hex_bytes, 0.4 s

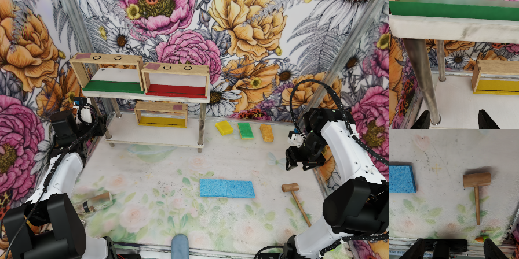R 402 594 389, 0 100 -2, 100 0 2, 62. L -359 514 551, 3 24 97, 100 -3 -2, 50. Camera 790, 3 72 69, 100 -4 0

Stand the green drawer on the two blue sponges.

80080080080080080056BC936156E584686180276B
